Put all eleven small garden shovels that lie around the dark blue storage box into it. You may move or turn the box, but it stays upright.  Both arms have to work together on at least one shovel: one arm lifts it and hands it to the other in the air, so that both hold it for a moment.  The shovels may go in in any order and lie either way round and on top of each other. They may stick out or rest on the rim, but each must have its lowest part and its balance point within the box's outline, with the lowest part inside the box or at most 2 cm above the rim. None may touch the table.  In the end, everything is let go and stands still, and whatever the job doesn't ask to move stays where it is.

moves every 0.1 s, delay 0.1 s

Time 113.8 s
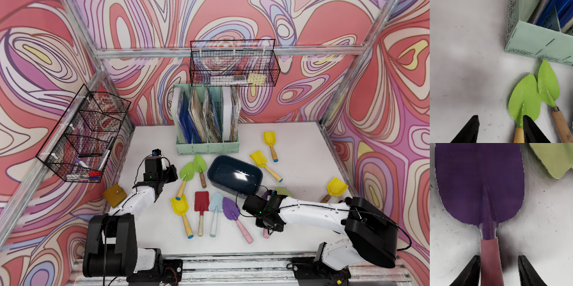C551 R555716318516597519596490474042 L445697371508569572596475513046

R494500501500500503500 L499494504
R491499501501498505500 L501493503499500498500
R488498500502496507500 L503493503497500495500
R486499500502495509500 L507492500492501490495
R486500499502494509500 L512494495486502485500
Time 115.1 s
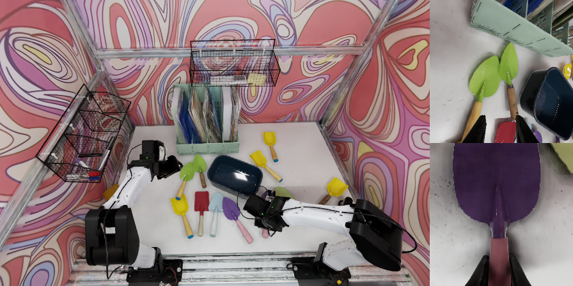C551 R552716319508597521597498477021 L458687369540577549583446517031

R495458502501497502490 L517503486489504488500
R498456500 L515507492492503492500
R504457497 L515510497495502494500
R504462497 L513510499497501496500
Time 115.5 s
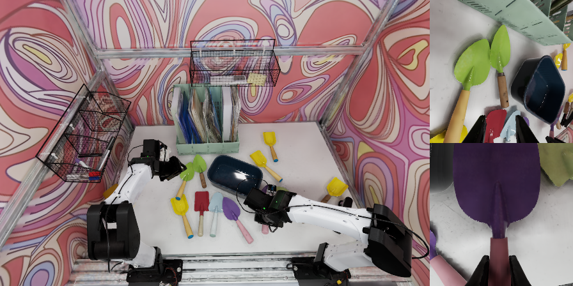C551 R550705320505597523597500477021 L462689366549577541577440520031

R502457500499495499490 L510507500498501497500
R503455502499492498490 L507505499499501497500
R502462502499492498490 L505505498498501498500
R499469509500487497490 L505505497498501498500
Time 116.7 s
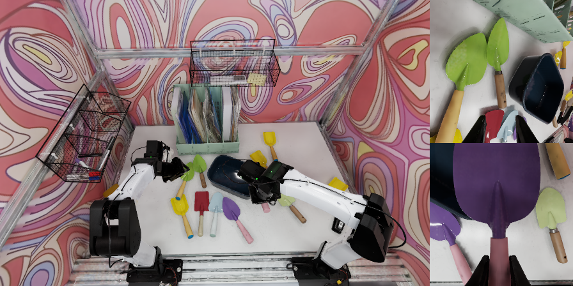C551 R544688335508597522597488519021 L465691366552576539576438521031

R481490544506470495490
R481491544507471496490
R481491545507471496490
R481493544508471496490
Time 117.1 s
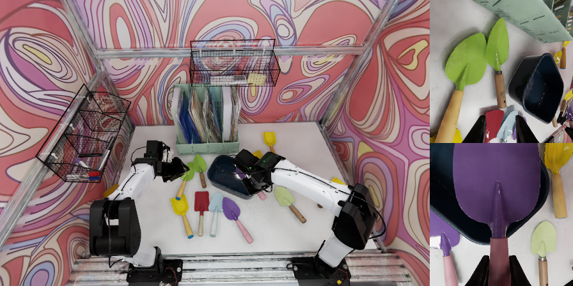C551 R539688347506596526588483543021 L465691366552576539576438521031

R481494542508472496490
R484494534507478498490
R485496530507481499490
R487497527507484500490
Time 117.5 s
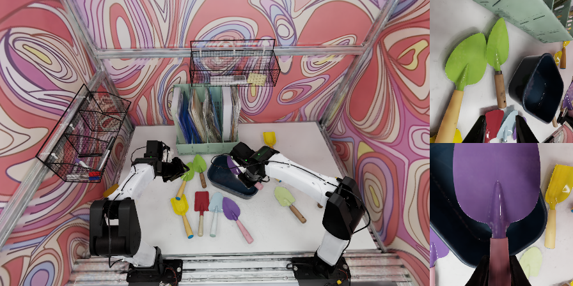C551 R535689356504595530575478562021 L465691366552576539576438521031

R487498525506486500490
R487498524506488501490
R487497522506489501490
R488495519506491502490
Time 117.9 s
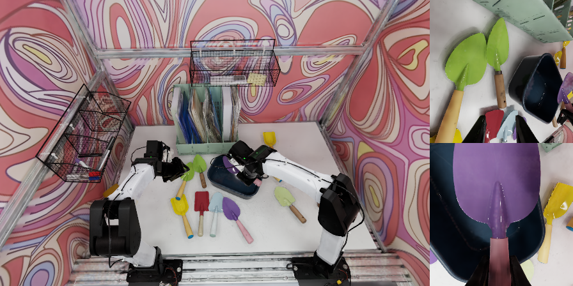C551 R534692360503595532567475570021 L465691366552576539576438521031

R489494518506492502490
R489495518505492502490
R489497518505491502490
R490497517505492502490
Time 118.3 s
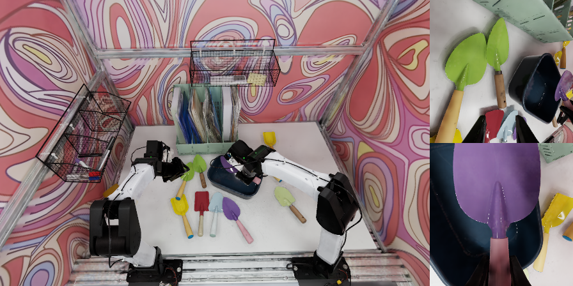C551 R533693363501594534561473574021 L465691366552576539576438521031

R490495514505494503490
R491494511504496503490
R492495509503497503490
R493495508503498503490
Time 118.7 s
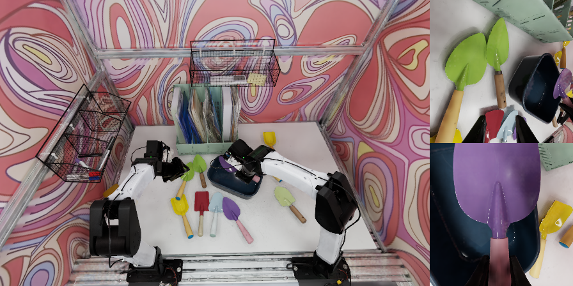C551 R532693365500594535558471576021 L465691366552576539576438521031

R494495508502498503490
R494496507502499503490
R495496505
R496496504
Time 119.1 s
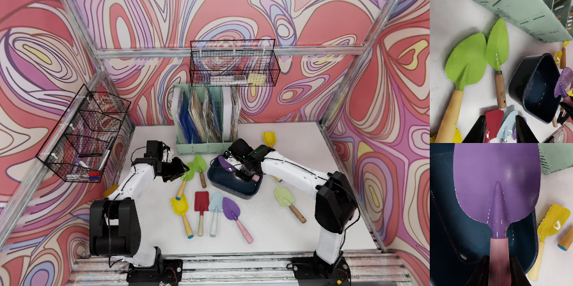C551 R531693366499593536557471577021 L465691366552576539576438521031

R497497502
R498498501
hold
hold
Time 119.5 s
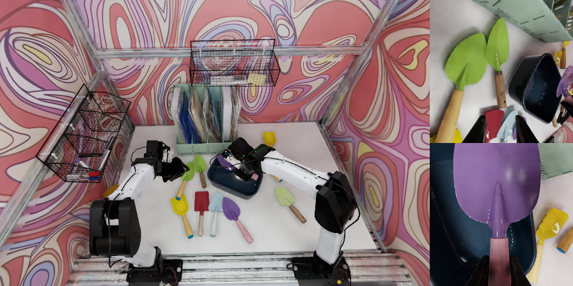C551 R530692367497593537558471577021 L465691366552576539576438521031

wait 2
R500508499497501500490 L502502499
R499517499494502502490 L505505499
R499531499489504503490 L510510499
R499541498486506505490 L513516498499500500500
R497540498486507505490 L512517498
R496538497488506506490 L516524501499500501506
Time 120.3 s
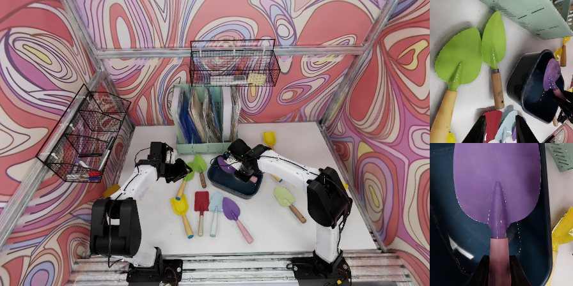C551 R530701367497596528560480577021 L469693365553576538576437519031

R495535496490505506490 L520531503500499501506
R496525497493504505490 L517528504
R498520496495503503490 L518529506
R501518494496503502490 L519528511502498500500
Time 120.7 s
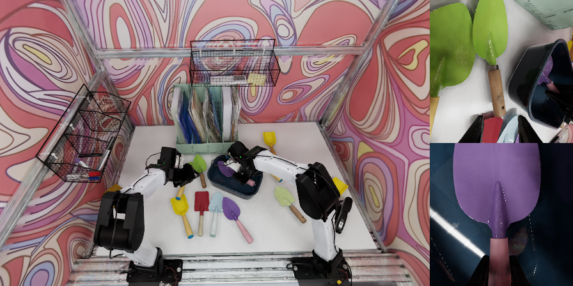C551 R529711368494598520564489576021 L476702364554577535576438519036

R501515493497502501490 L516523510
R502513493497502500514 L515525509
R503511494498502500511 L513523510502498501500
R503510494498502500508 L511519510502498501500
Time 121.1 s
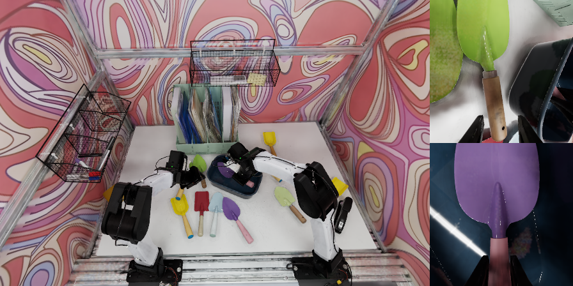C551 R528713368492598519564490576027 L482709366554577535576438518036

R504511492497502499500 L509517507
R504503491496501499500 L502510506501497501471
R504495490496501498500 L499506505501497501471
R504480489496501498500 L497504504501498501485
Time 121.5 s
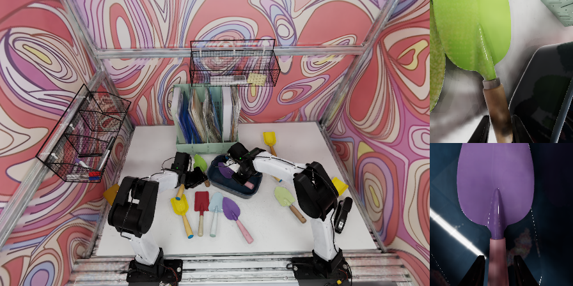C551 R528713368491598520565490576032 L485713368554576535576438518021

R503466489496501498500 L497504503501499500489
R503461489497501499500 L498503503501499500489
R505456487497502499500 L493497503501499500489
R508452485497502498500 L489489503
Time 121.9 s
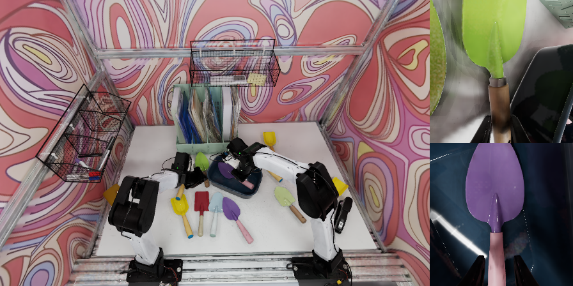C551 R527706369492598519565490575032 L485713368554576536576438518019

R508454486497501499500 L488486503
R511462485498502499500 L487472502
R515472481497503499500 L487458501
R517479479496504499500 L488446501503501500490
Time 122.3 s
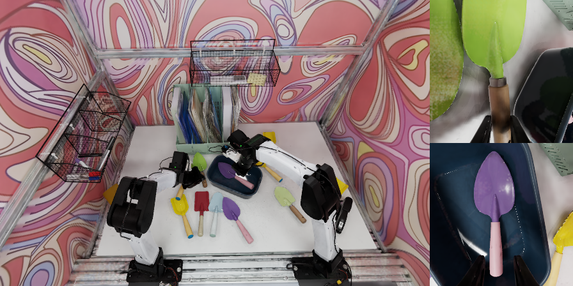C551 R527695369491598520565491575032 L482712368552578535576439521019

R523484475497506500500 L492441501503502499490
R529489471497508500500 L495444498
R533492470497509501500 L497453494
R535493472499509502506 L501466491497499501490
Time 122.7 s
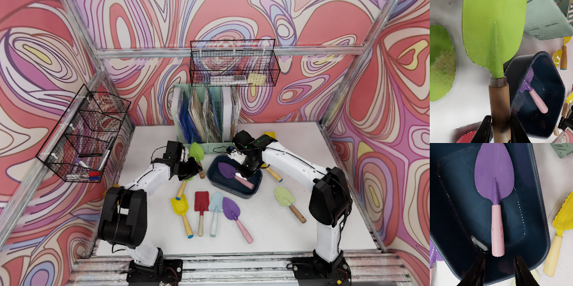C551 R533691363493598518568492573032 L480695370553576538576438518019

R536495471500509503506 L504474490497497501490
R536496470500509503500 L506479491497495501490
R536495470500509503500 L516484492498491502490
R536496471501509503500 L523486493498487502490
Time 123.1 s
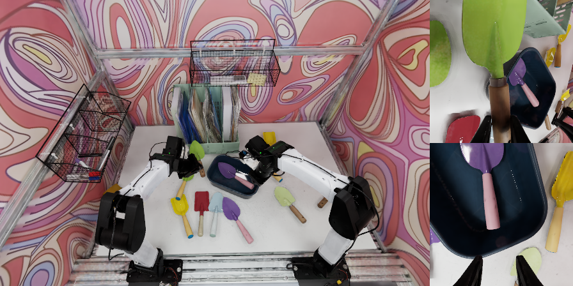C551 R545691355493598518574493567037 L482689368552578536576439522019

R536498470500509503500 L526487494499484503490
R536499469500509503507 L529488495499481502490
R535499470500509503507 L530488498500479502490
R535500469499509503500 L533487500501478502490
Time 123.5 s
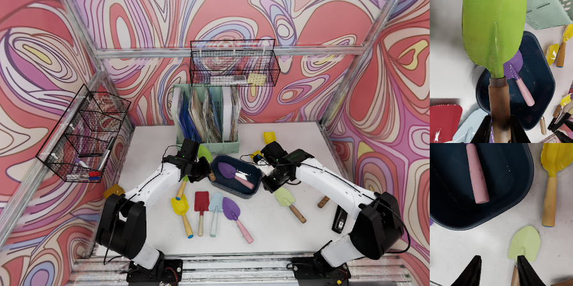C551 R556690348493598519580494560041 L493690363546582535576443532019

R536502468499509503500 L535485503502478501490
R536503467499508502500 L535487504501477501490
R536505466498508502500 L533494503499476502490
R535507466498507502500 L532499501497476503490
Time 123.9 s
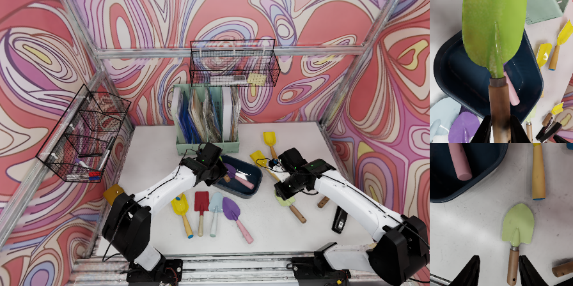C551 R568689341492597522586495551043 L508686360540582541571444543019

R535511464497506501500 L530501498496476503490
R534513463496505501500 L529501497497476503490
R522511471496502501500 L514500500498481503490
R513510477496501501500 L511501500498482503490
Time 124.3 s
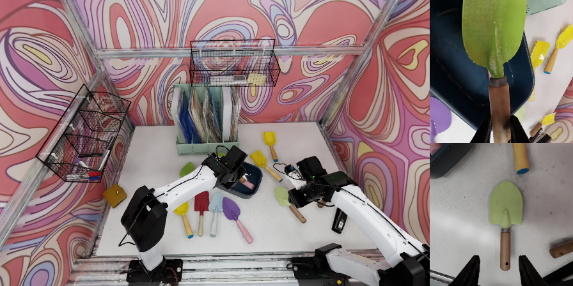C551 R579690334492597525591497542043 L522687357532584543564447556019

R506511482496499501500 L508501500498483504490
R506513482496500500500 L511501501498484504490
R506512484497500500500 L511503498498487504490
R505510486 L507504497498488504490
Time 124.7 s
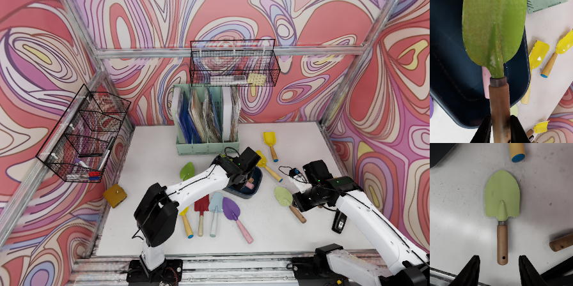C551 R582692331492597524591498541043 L529687357527585545556448565019

R504508488498500501500 L502503499499489504490
R503510490 L499502501500490504490
R501512491 L499502501500491504490
R500514492 L499502502500491504490
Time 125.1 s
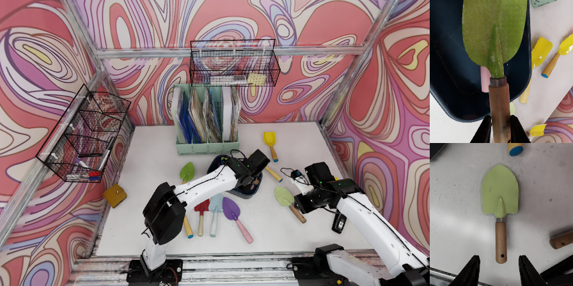C551 R584693330492597523592498540043 L533687355524586544552450570019

R499514493 L500502502500492504490
R499514494 L499502501500492504490
R499511494 L496502501500494505490
R499509493 L494502502500495505490
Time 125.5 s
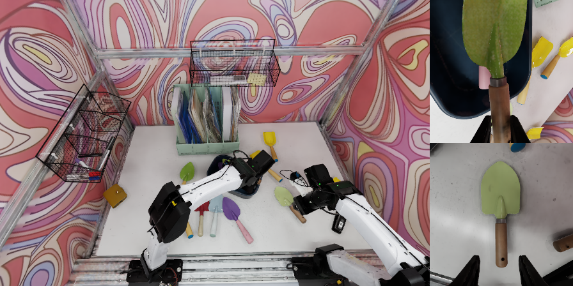C551 R584696330492597523592498540043 L536687355522587545548451573019

R499507493 L492502503501496505490
R500507492 L492502503501497505490
R500507492 L492502503501497505490
R500507491 L492502503501497504490
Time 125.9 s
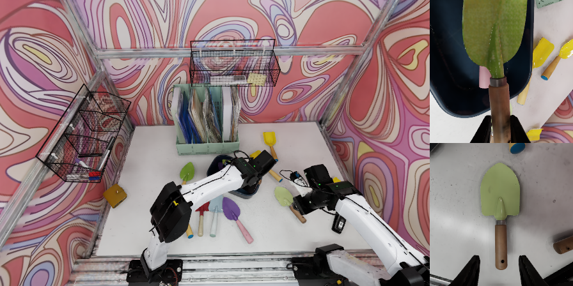C551 R583696330492597524592498540043 L536687355520587544547452574019

R500505493 L493501502501498503490
R500502495 L495501501
R500500497 L497500501
R500500498
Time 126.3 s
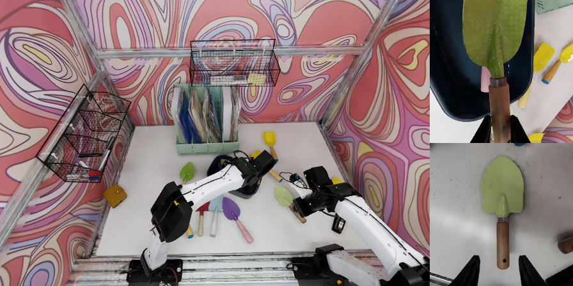C551 R583698329491597522591499541043 L534688355517587545547452574019

hold
R500501498
R500501498
hold
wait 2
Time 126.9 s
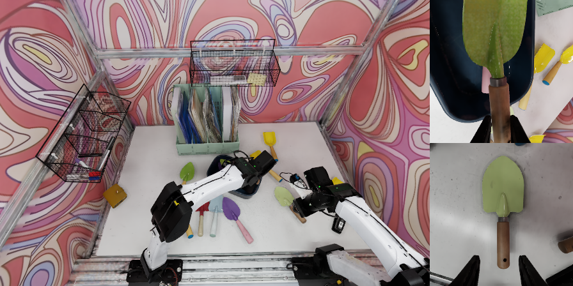C551 R583698328491597522591499541043 L534688355516588546547453574019

hold
hold
R501507502 L499502500499500499490
R501514504 L498505500498500499490
R500527508 L496512499496500497490
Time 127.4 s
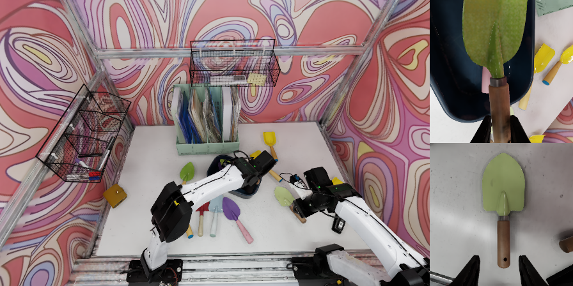C551 R583699328491597521591499541043 L534688355516588546547453574019

R499536513501500499500 L494518498494501496490
R499530515 L494518499494501496490
R498526517505500500500 L496520500495501494490
R498524520507500500500 L501523500495502492490
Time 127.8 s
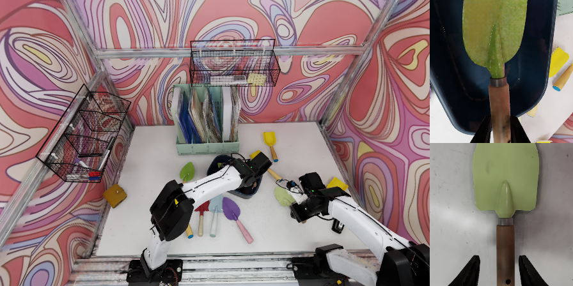C551 R584710327493598516591500541043 L531694355516590541546457577019

R498521517506500500500 L502527498495502492490
R499517515505500500500 L504524499496502493490
R499506516506500500465 L507516500498502493490
R499501515506500500465 L507512500499502494490
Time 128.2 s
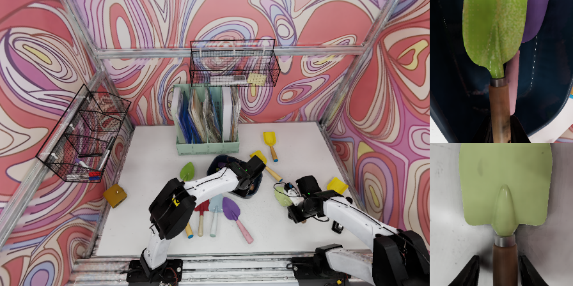C551 R583717328492598517591500541035 L530702355519591537545459579019

R499501511504500500481 L505510500499502496514
R500501509503500499486 L503508500499502498511
R500494508503500499486 L502507500499501498508
R500488508502500499486 L501509498
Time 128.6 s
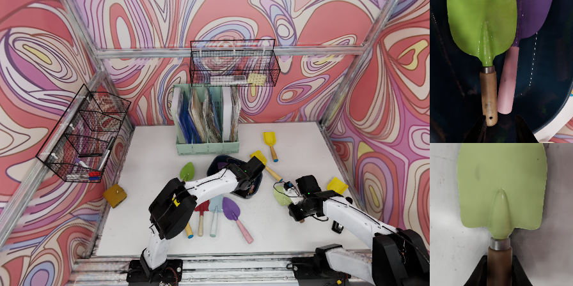C551 R583717330492598519591500541023 L531703355522590537543456579030

R500473508 L499503496
R500458509 L497497493
R500459509504500500490 L496496492
R498455507504497498490 L490479485497504501500
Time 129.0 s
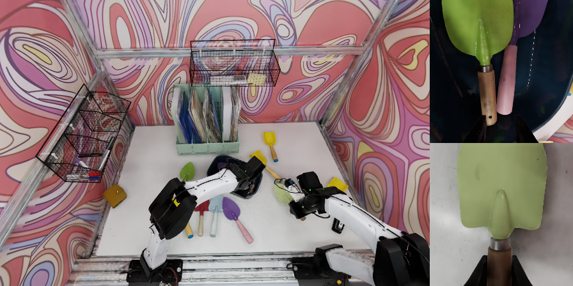C551 R583710332491598520591500541023 L531703355523590538543456579030

R496455504501494497490 L485462479497507502500
R490452510502489495490 L479458475497512503500
R486452516505485494490 L477460476498515504500
R486463514504484493490 L478473477497516505500
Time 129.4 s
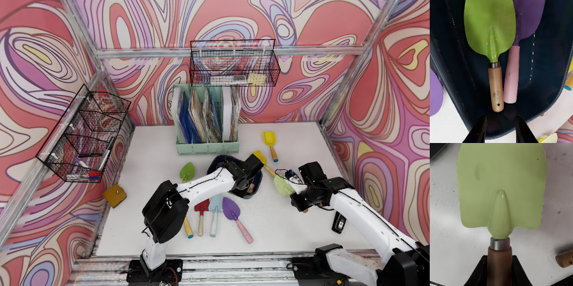C551 R580696335491597524589497546022 L527696351522591535549458577030

R482475518503484493490 L473488475496517507504
R477482524504483492490 L468497473495518508500
R475485527505484493490 L467500472495518508500
R472487532507484494490 L468499473496518507500
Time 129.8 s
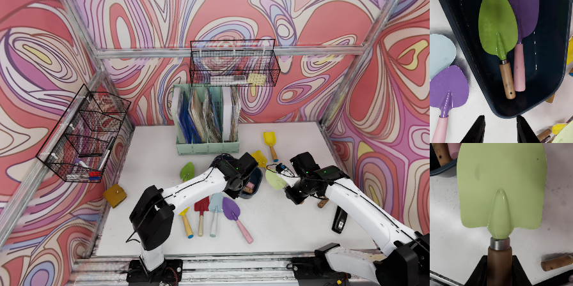C551 R573689339492597524579492561022 L520691346521593531561463570033

R471489536509485496490 L470498474497518507500
R467491540510484496490 L469500473497518507500
R474492534510488498490 L477499478498514505500
R472491535511488498490 L477500479498514505506
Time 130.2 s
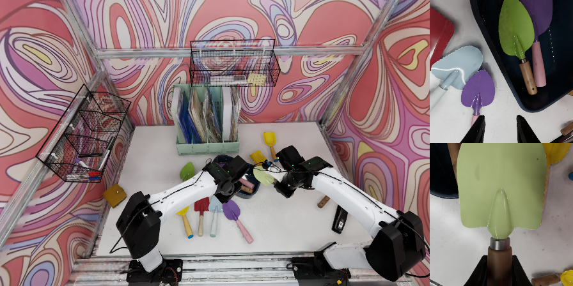C551 R564689346492597524567487573022 L512690340518595526574469560033

R470489538511487499490 L475500478498515505506
R463489544512485498490 L470501475498516506500
R471490537511488499490 L476500479498513505500
R470492535511488499490 L476499479499513505500
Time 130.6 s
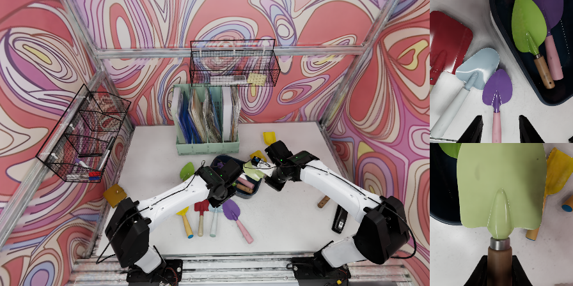C551 R555689354491596528557482580022 L505690335516596524582473550038

R469493536511487500490 L475501478499514505500
R462494543512484500490 L469503475499516507500
R469494536511488500490 L475501480499513505500
R468496535511487500490 L475501481500514505500
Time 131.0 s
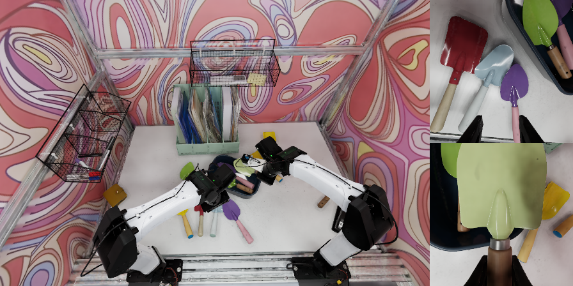C551 R547690362489594531546477586022 L499690330515596523589477540038

R466498536511486501490 L473503480500514506500
R460500542512483501490 L468505476500516507500
R469499534510487501490 L475503482500512506500
R474498527510489502490 L474505482501514506500
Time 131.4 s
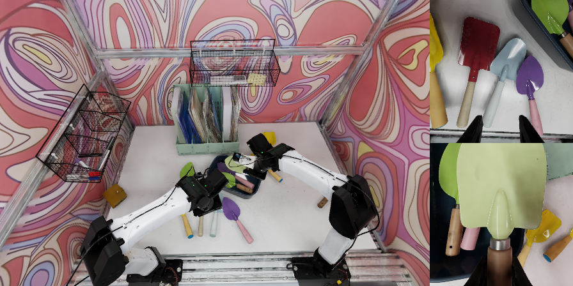C551 R539692369486593535534472590022 L492690324514597522594480528038

R478494521509490503490 L474508482502514507500
R478494521509491503490 L471510480502515507500
R480496519507492503490 L477506484502512506500
R483495516506494503490 L482507488502512505500
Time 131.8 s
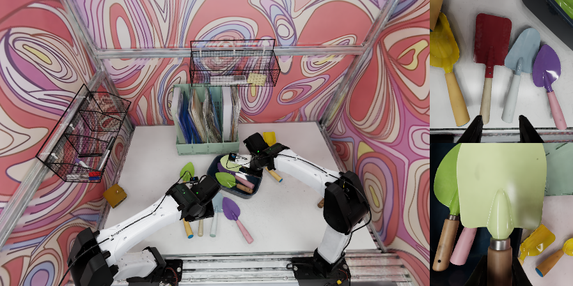C551 R536694373483591537526468591022 L486691320512597523598485516038

R486493513506496503490 L485510490501511505500
R488491513506498504490 L486512491501510505500
R488491512505498504490 L491511494501507503500
R489492511505499503490 L495511497501504502500
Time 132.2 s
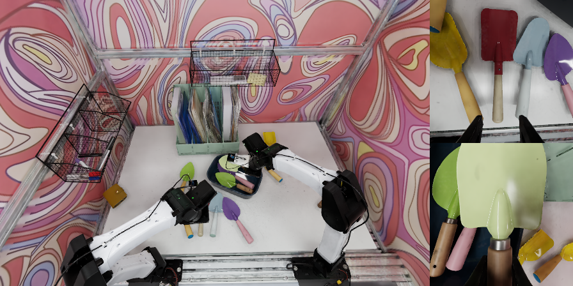C551 R534694374482591538523467591022 L482693317509597523599489506038

R490493510504499503490 L498511499
R493496507503499502490 L499511501
R497499503 L500512501
L500510501
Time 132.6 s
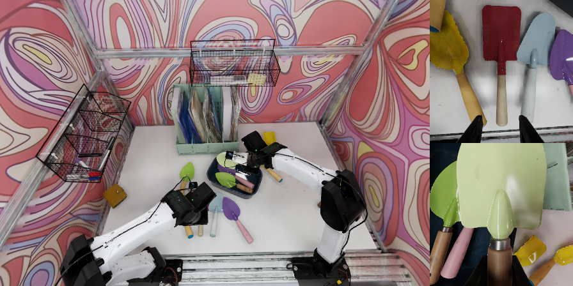C551 R532692376479589541523464590022 L481695317509597523599490505038

L500508500
L499505500
L499505499
L498505499
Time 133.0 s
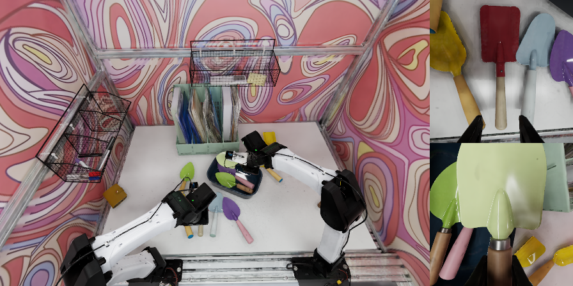C551 R532692377479589541523463590022 L482696317509597523599490504038

L498505499
L498504499
hold
hold
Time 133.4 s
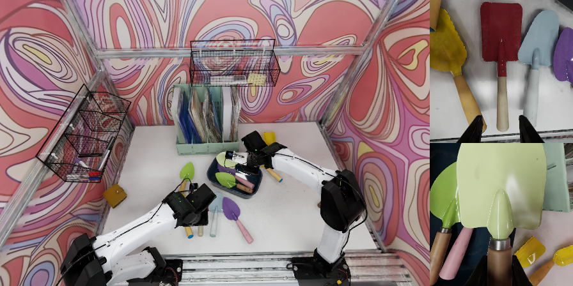C551 R532692377479589541523463590022 L481698317509597523599490504038

hold
hold
R502507500500501499490 L502506501
R503514500501501498490 L504513503
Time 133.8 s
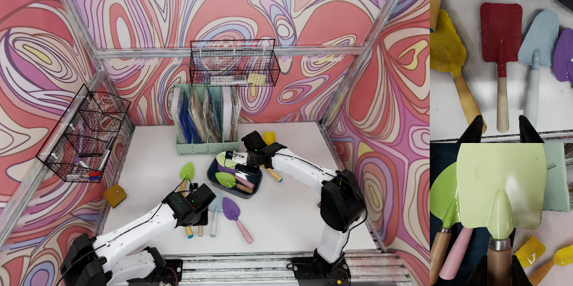C551 R532692377479589541523463590022 L481698317509597523599490503038

R503529500503501496490 L506526506
R505542499505501494490 L509536508
R505538501505501494490 L509532508
R504532504506501495490 L511529509
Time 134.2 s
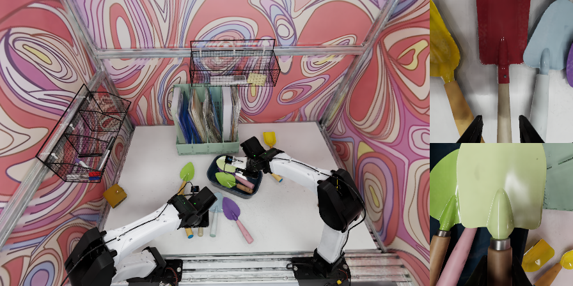C551 R532701375481589542521462590022 L481707317507597521600492504038

R501526509508502497490 L512526510503500496500
R501520508507502498490 L510523509502500497500
R502518506505501498490 L507518507
R503510505503501499514 L508508507502500497467
